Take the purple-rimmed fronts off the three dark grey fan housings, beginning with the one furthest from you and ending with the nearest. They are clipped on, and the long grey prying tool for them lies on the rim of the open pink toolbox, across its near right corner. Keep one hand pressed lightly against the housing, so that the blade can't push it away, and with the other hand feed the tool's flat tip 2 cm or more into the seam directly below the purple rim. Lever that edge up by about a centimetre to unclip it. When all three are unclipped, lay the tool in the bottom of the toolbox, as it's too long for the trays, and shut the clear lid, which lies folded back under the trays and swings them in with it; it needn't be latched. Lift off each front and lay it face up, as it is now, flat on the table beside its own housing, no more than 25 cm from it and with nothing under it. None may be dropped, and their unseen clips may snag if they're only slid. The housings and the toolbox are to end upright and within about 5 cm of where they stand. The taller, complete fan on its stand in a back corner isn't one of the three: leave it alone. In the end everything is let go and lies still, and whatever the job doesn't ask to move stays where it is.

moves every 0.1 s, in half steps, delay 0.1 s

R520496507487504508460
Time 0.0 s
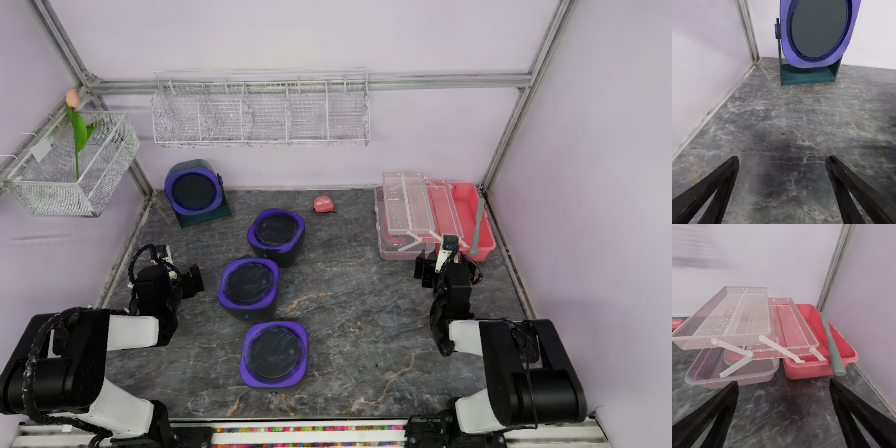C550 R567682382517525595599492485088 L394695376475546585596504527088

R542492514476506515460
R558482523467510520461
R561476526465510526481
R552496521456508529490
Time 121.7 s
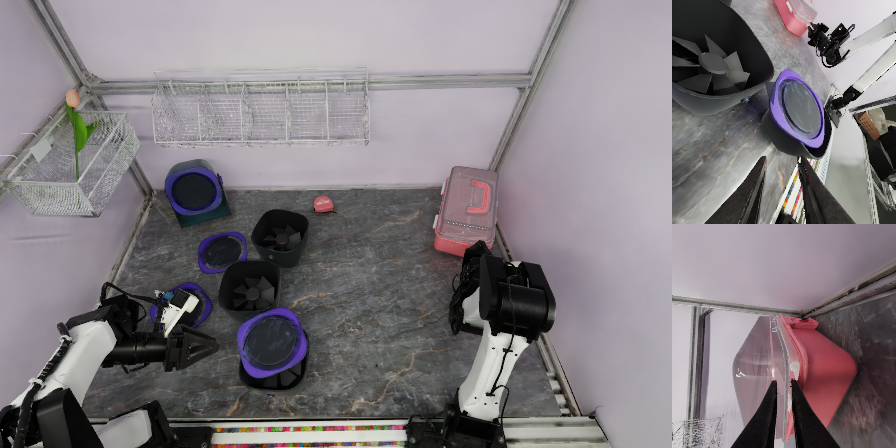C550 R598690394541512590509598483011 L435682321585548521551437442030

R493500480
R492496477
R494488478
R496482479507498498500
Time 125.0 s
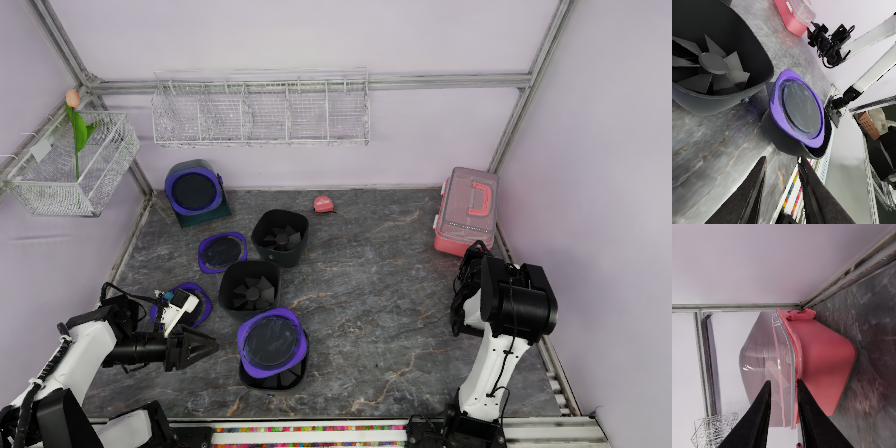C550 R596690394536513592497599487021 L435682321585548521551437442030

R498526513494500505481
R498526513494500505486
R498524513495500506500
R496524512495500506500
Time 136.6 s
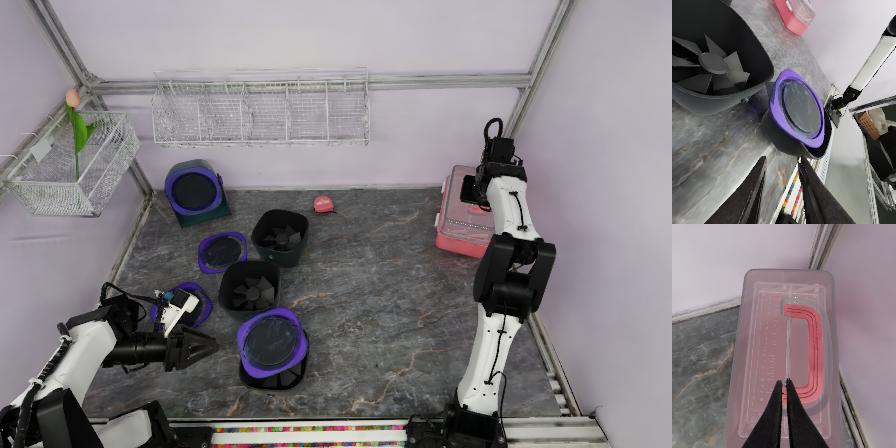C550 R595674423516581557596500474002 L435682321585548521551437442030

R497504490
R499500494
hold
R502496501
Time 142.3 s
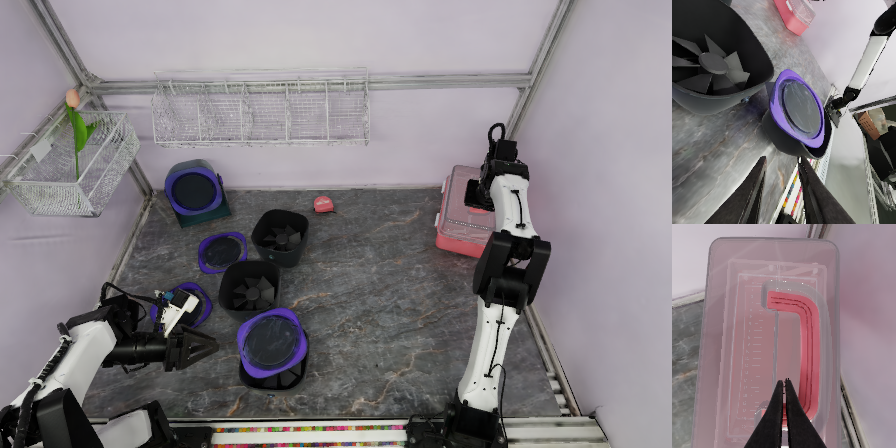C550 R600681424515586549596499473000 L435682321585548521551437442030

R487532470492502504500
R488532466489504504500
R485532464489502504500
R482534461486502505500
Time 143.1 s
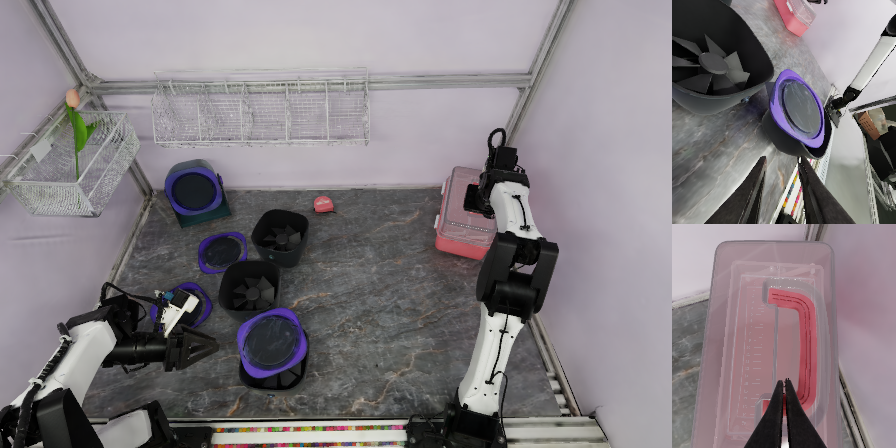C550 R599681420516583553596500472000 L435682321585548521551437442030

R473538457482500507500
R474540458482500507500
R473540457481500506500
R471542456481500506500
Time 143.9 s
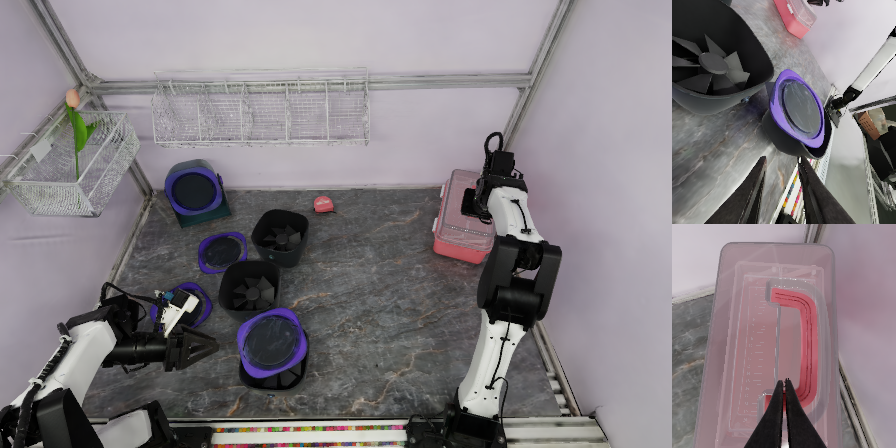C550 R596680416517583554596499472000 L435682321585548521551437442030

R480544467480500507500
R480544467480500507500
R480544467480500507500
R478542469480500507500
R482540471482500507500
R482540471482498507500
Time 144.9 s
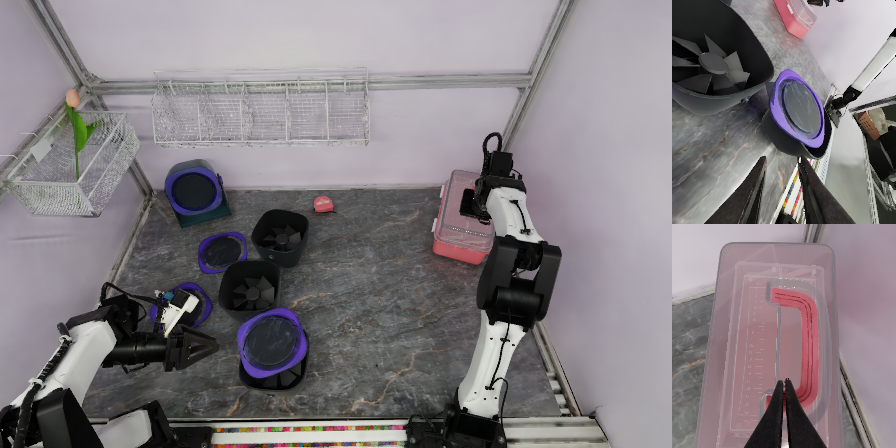C550 R596680416517583553596499471000 L435682321585548521551437442030

R480538470482498507500
R472538467482498507500
R469526464482498507500
R471512466484498505500
R477486470485498504500
R481458476488498503500
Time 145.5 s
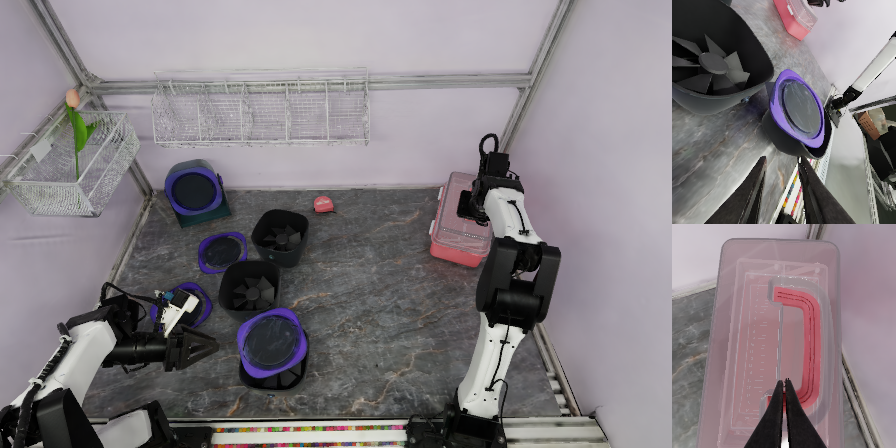C550 R593680413516584551596499471000 L435682321585548521551437442030

R462450467487494510540
R448446463491490518540
R428454466498484526531
R416450469503480530506
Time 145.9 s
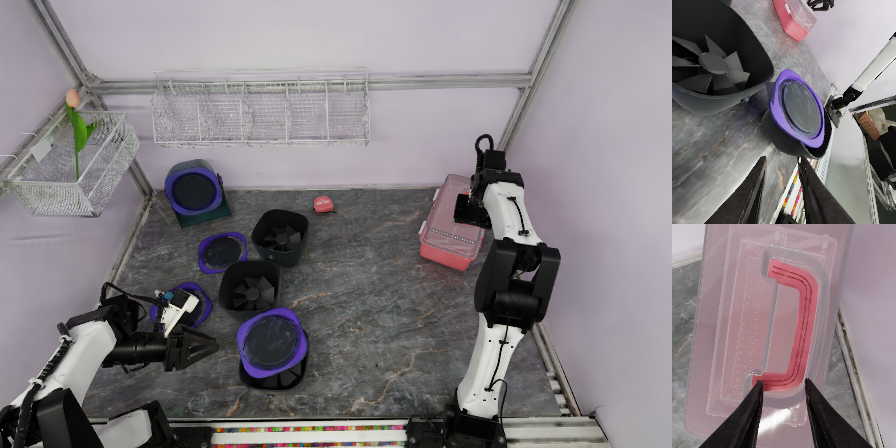C550 R587680405510592539596501473040 L435682321585548521551437442030

R418454466504480531500
R421464465504482531500
R423468469504482531500
R426468475507482530500
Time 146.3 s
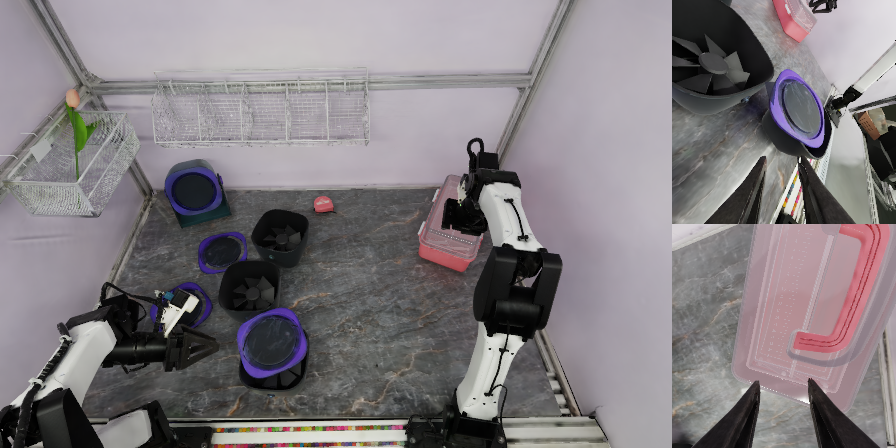C550 R574678396492594533597514482044 L435682321585548521551437442030

R422472477506482532500
R419478474506480532500
R429476481508482529500
R428468486511482528500
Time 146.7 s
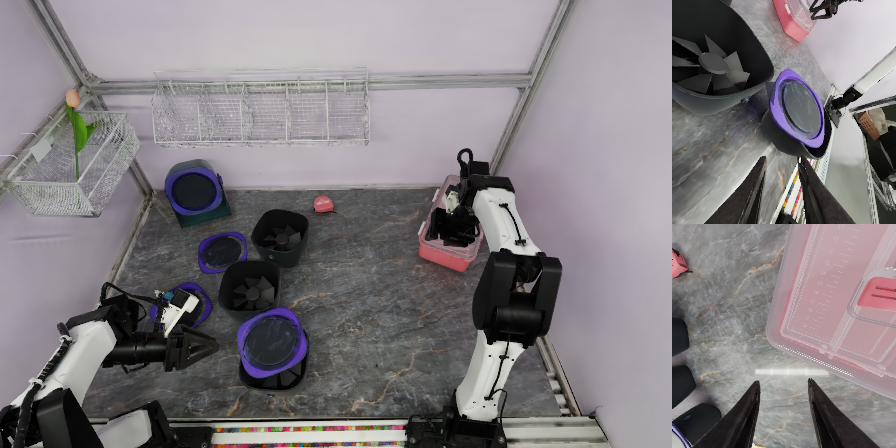C550 R561680388475594524595529488044 L435682321585548521551437442030

R427464487514482531500
R432464491516484529500
R428468489514482531500
R428470489514482531500
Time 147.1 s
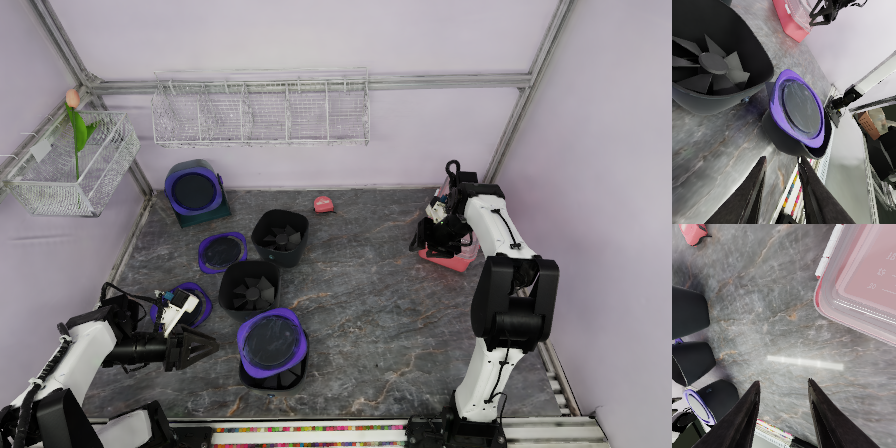C550 R550681380460590516591541492044 L435682321585548521551437442030

R433470492516484529500
R428470489514482531500
R424468491516482532500
R429468494517482530500
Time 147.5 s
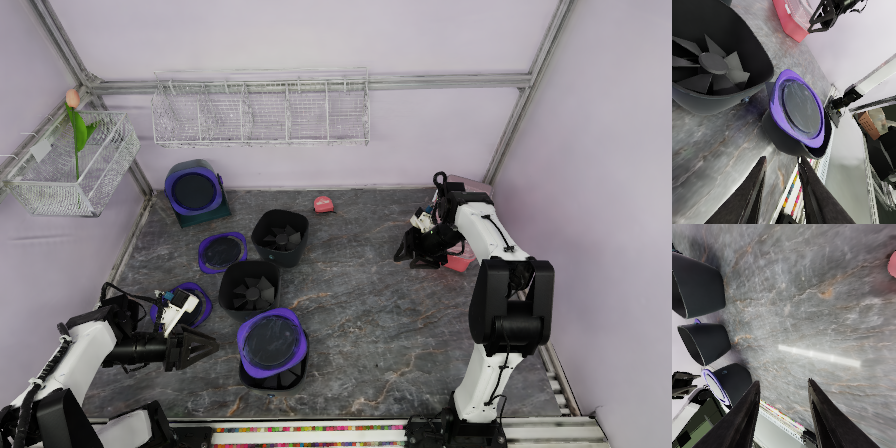C550 R539682373447585507585553495044 L435682321585548521551437442030

R428470493518482533500
R425470493518482536500
R430472497519484534500
R425470496518482536500
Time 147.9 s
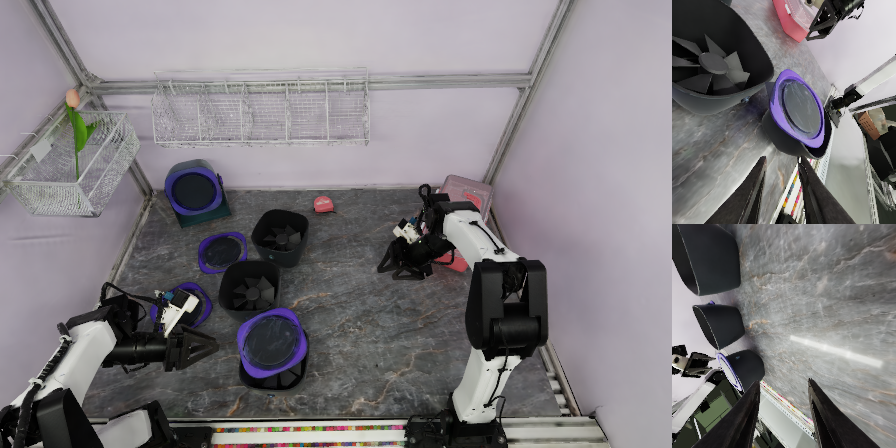C550 R528684365436577498577564497044 L435682321585548521551437442030

R422470494518482536500
R427470497518484536500
R423472492517484538500
R422472494515486539500
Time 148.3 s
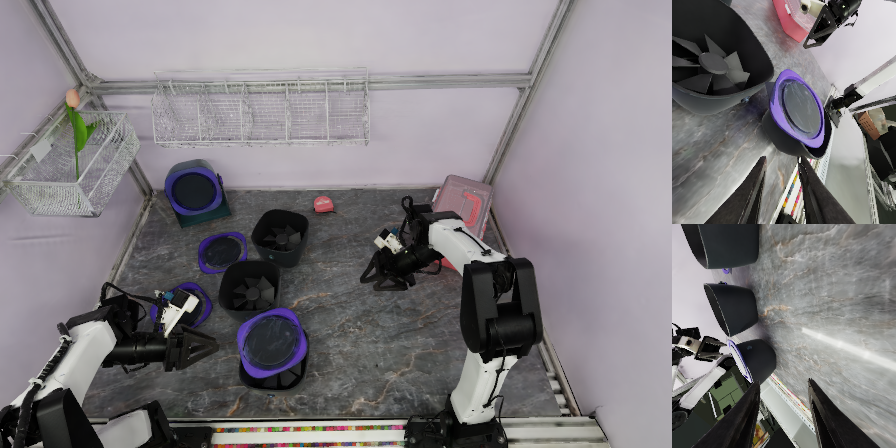C550 R517685358427568489568573500044 L435682321585548521551437442030

R425472496517488538500
R424472495514488541500
R419474494513486542500
R425472496513488540500
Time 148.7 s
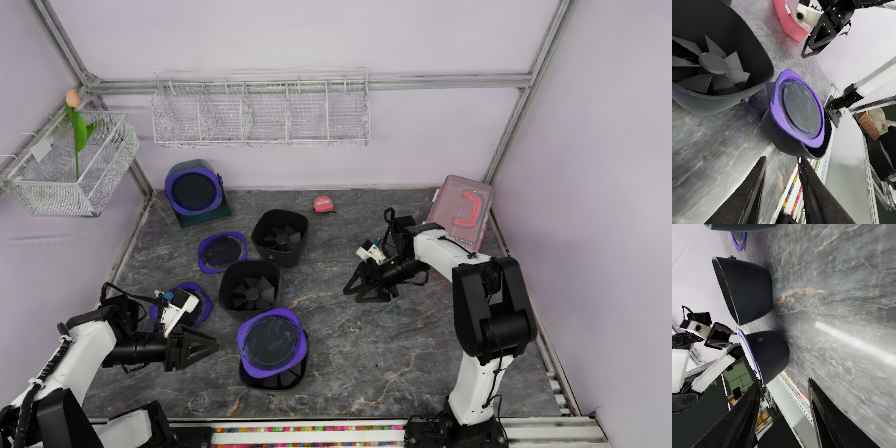C550 R506686351420557480557582502044 L435682321585548521551437442030

R421476495511488541500
R424480495509488542500
R427484497509488542500
R444482511510492533500
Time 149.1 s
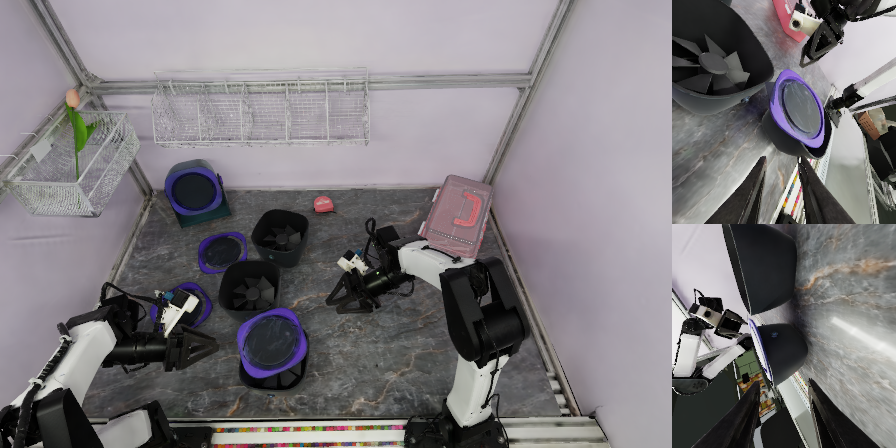C550 R495686344415544472546589503044 L435682321585548521551437442030

R454482515512494531500
R457480517513496530500
R458482513511494528500
R460484513511494526500
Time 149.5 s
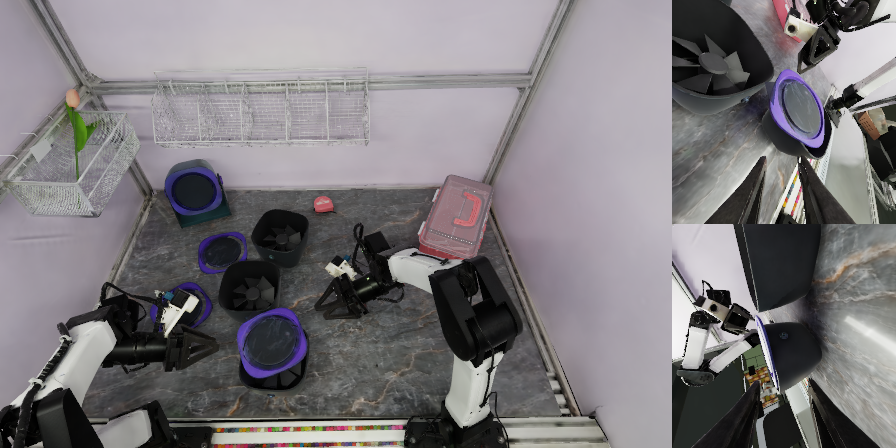C550 R489687341412536468538593502044 L435682321585548521551437442030

R465482516512496524500
R471482518512498524500
R472482517513498522500
R473480520513496522500
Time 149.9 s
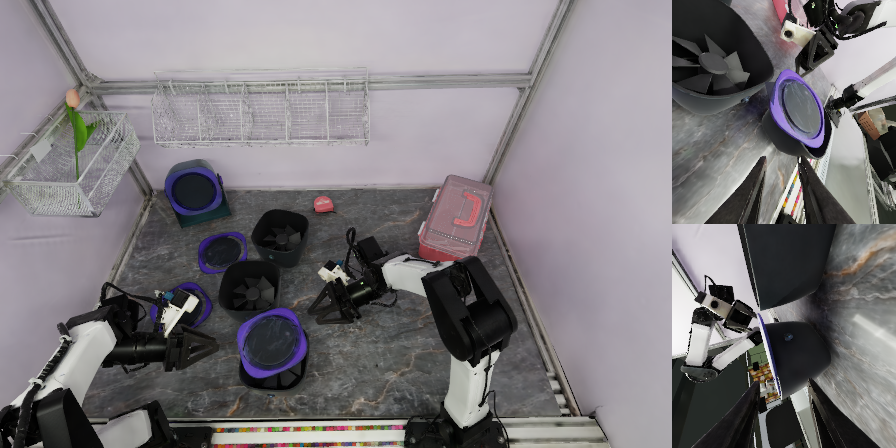C550 R485687339411531466533594500044 L435682321585548521551437442030

R471478518513496522500
R476480519514496521500
R482480521514498518500
R486480525515498516500
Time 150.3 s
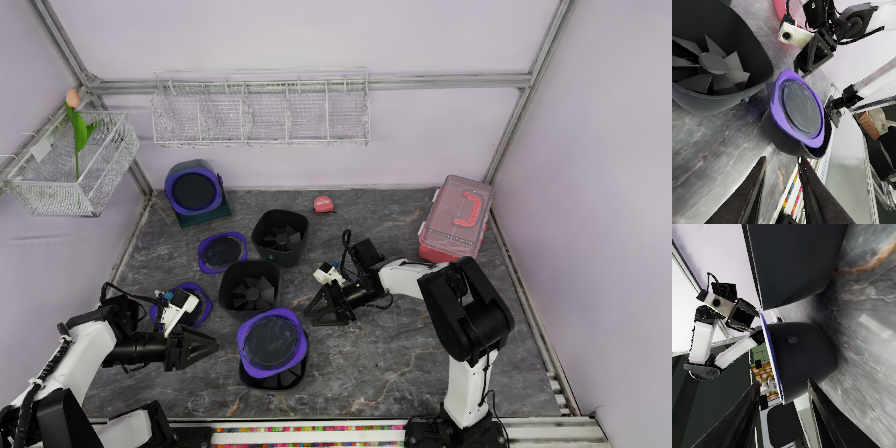C550 R483687338411528464530595500044 L435682321585548521551437442030

R489482524514498515500
R490482523514498515500
R489482524514498515500
R489480524516500515500
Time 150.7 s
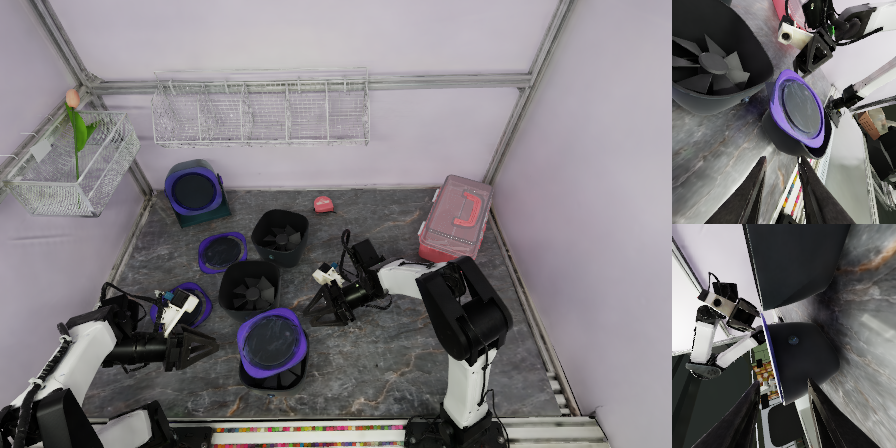C550 R483687338411526464529596499044 L435682321585548521551437442030

R492480524516500512500
R494484518511500508500
R499490512506500505500
R499496504
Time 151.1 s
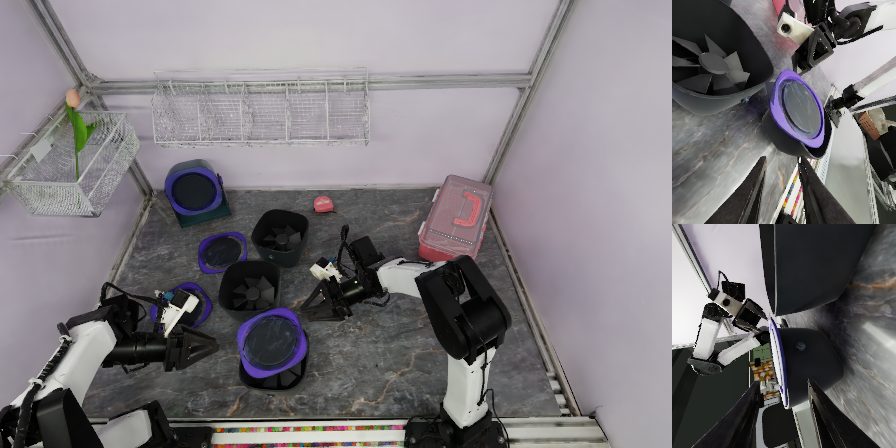C550 R481685340410524464523597505044 L435682321585548521551437442030

hold
R503504500
R503504500
R503504500
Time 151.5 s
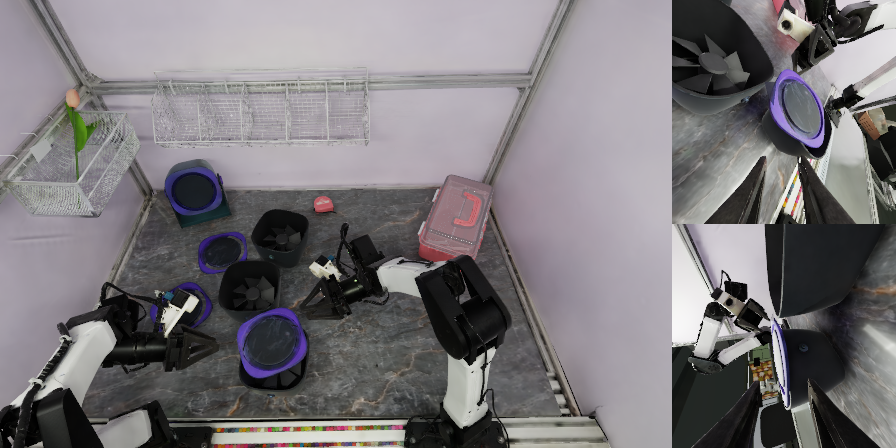C550 R481684341409523464522597506044 L435682321585548521551437442030

R503504500
R503504500
R503504500
hold
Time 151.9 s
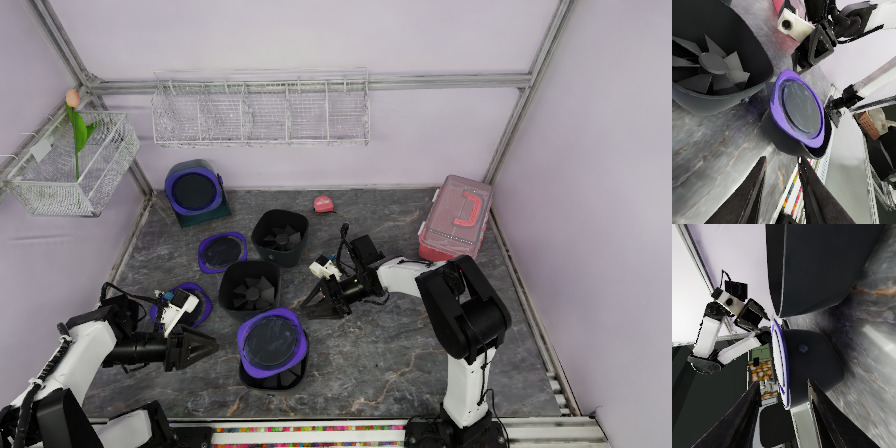C550 R481684341409523464522597507044 L435682321585548521551437442030

hold
hold
hold
hold
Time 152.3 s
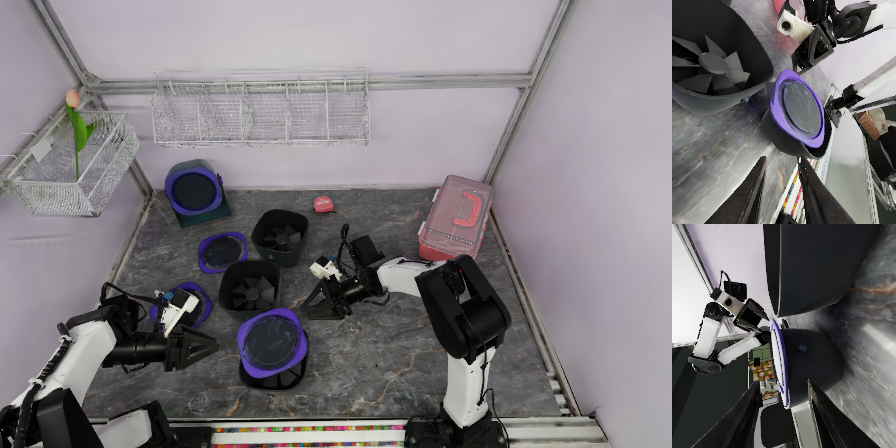C550 R481685341410523464523597506044 L435682321585548521551437442030

R480502497
R459502494
R452504491
R449506484
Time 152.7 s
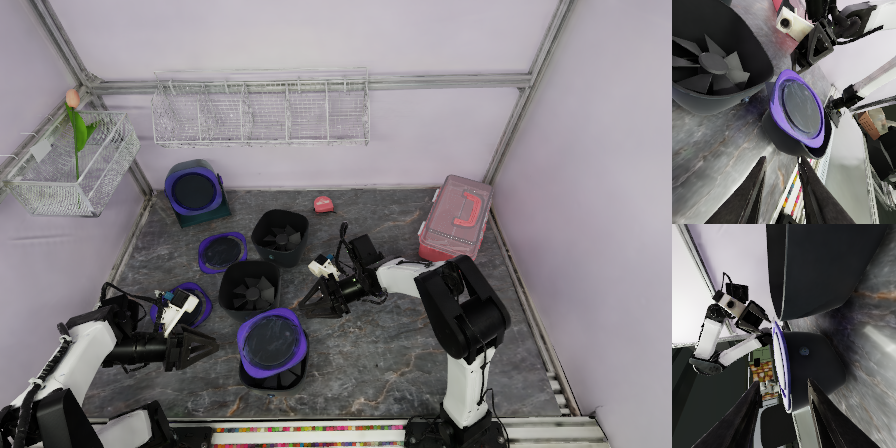C550 R479684341409522465522597506044 L435682321585548521551437442030

R454508485
R457506490501506496500
R469506494501506496500
R480506497
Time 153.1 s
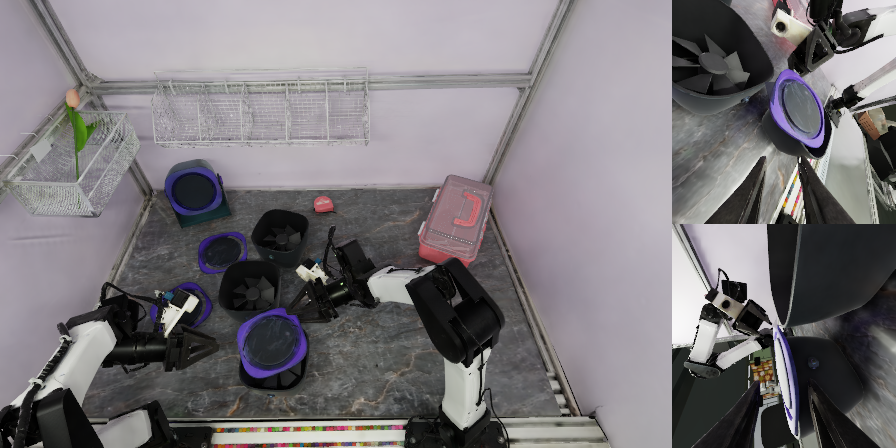C550 R473684338410523463522597506044 L435682321585548521551437442030

R489496502501504498483
R493490500500504497483
R496484499500502497463
R498476499501502498472
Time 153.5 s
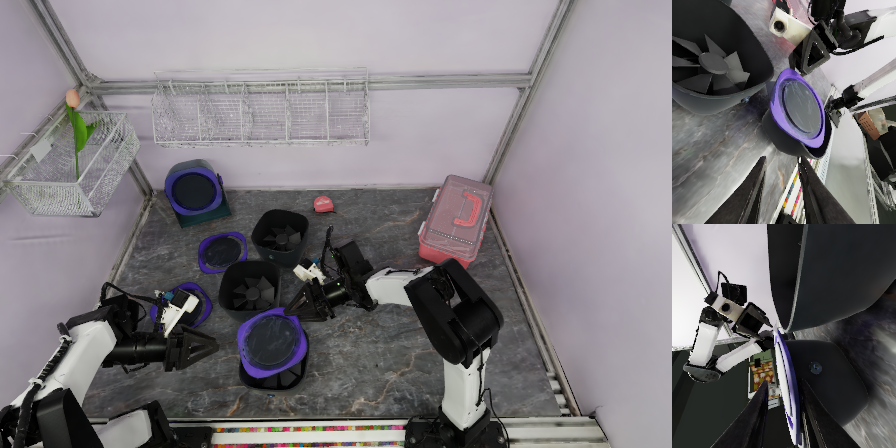C550 R471684338409523464523597505019 L435682321585548521551437442030

R500468500503502500490
R503472500502504497494
R503472502502504494495
R502462501502504494495
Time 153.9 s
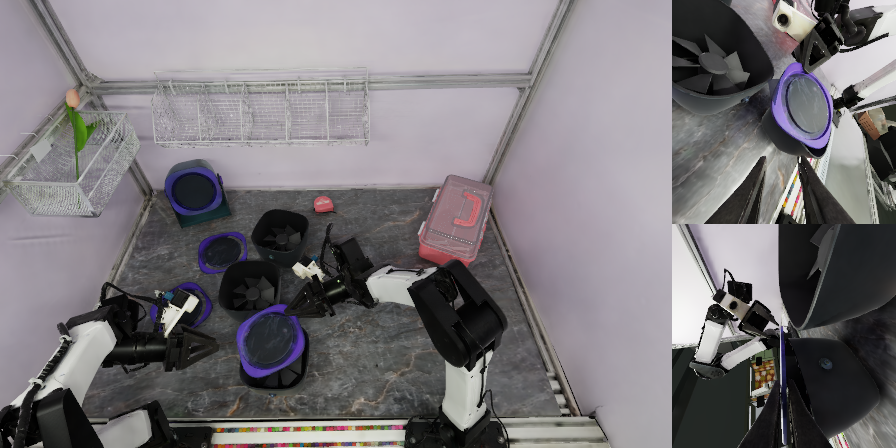C550 R471681338410521463521598505005 L435682321585548521551437442030

R500452500504504495495
R500442500507504498495
R500448500509502502495
R497460500509502502496
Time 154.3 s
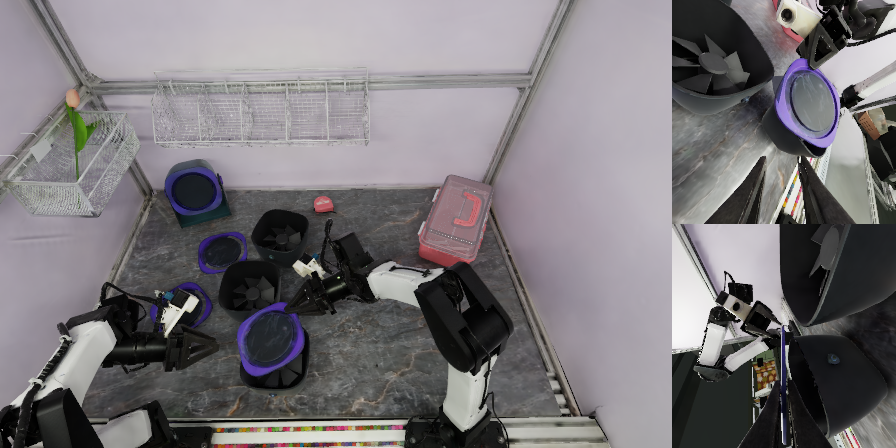C550 R472677338410524463524597502005 L435682321585548521551437442030

R497472500508502503496
R496474502508502503496
R496474502509502504495
R496474502509502504495
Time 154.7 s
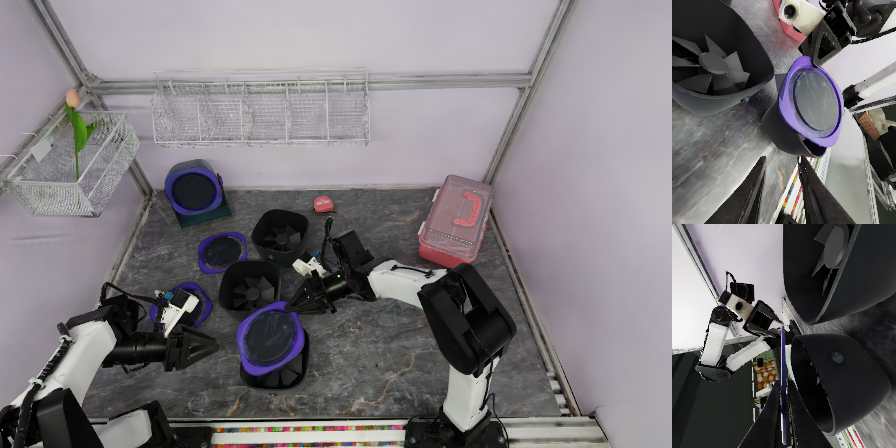C550 R472676338410524463525597502005 L435682321585548521551437442030

R498474503509502504495
R498480503508502503495
R498490503
hold
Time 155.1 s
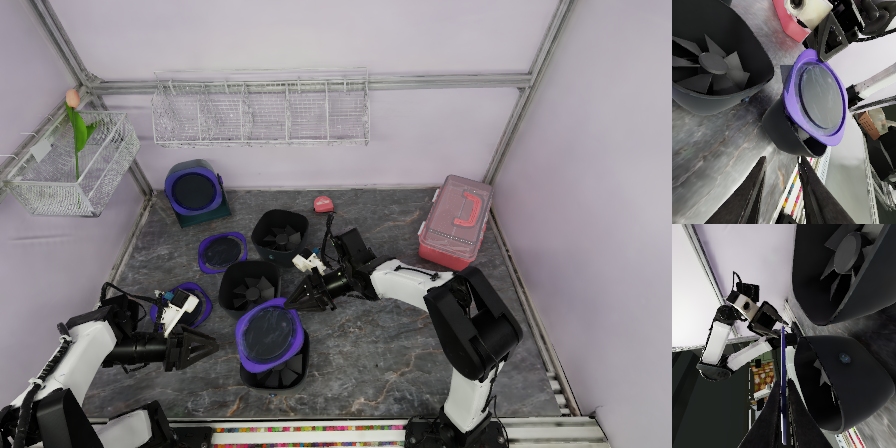C550 R472673338409524465523597506005 L435682321585548521551437442030

hold
hold
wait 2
R528502509498502499495
R557502518500506497495
